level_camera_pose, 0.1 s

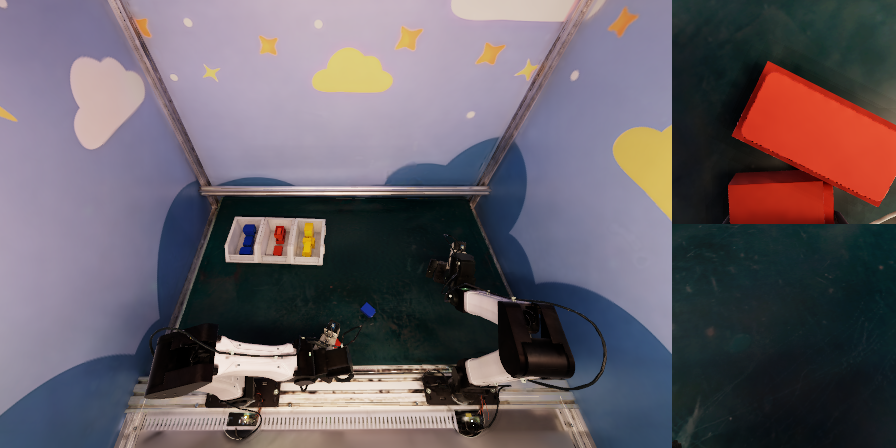R 393 846 486, 20 62 76, 97 1 -26, 97. L -34 890 198, 16 92 35, 90 0 -43, 42. Camera 908, 0 78 63, 100 0 0
R598711371520562576597501474097 L492722300516592535590500457042

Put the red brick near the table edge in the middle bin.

R598711372520562576597502474097 L491711300516592535591500458000
